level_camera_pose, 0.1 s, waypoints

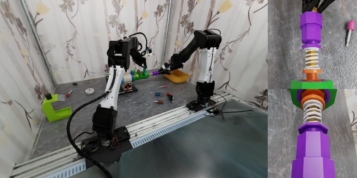R 217 328 899, -91 41 4, -30 -72 63, 16. L 88 260 838, 58 77 28, 41 2 -91, 17. Camera 430, 0 48 88, 100 0 0
R554582475409541504470428563016 L522565460558577528541502409017

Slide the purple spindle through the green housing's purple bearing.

R554582475409541504471428563000 L523563460560575528541502409000
